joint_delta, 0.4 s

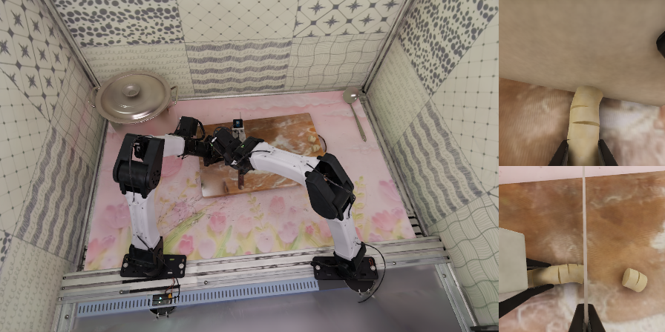R joints 53 119 96 -41 33 42, 368 37 106, 64 -2 -76, 4 -100 6, 3. L joints -11 118 67 -9 50 53, 403 90 35, 17 -82 -54, -98 -20 1, 23. Camera -185 20 944, 51 -1 -86, 1 -100 2

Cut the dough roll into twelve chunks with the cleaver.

R493477471517486495497 L502500499503506505499
